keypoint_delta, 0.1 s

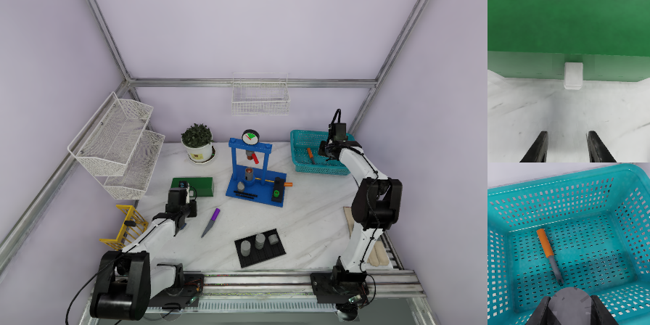R 405 702 647, 22 74 63, 95 -1 -32, 36. L -242 813 417, -2 77 64, 100 -1 5, 35. Camera 869, 0 77 63, 100 0 0

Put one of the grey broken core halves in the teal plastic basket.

R514508524503496501492498506 L501486513496477523505475526
